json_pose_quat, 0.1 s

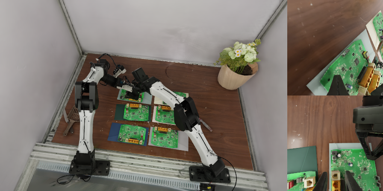R 423 155 56, 12 61 -78, 99 -13 5, 29. L 504 185 28, 5 -73 -68, -55 -59 59, 2. Camera -149 36 959, 54 2 -84, 5 -100 2
{"right": {"position": [0.423, 0.155, 0.056], "rotation": [0.200, -0.702, -0.630, -0.264], "gripper": 0.029}, "left": {"position": [0.504, 0.185, 0.028], "rotation": [0.377, 0.880, -0.254, 0.138], "gripper": 0.002}}

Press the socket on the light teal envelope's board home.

{"right": {"position": [0.423, 0.153, 0.044], "rotation": [0.199, -0.703, -0.630, -0.262], "gripper": 0.030}, "left": {"position": [0.505, 0.186, 0.015], "rotation": [0.376, 0.880, -0.255, 0.139]}}
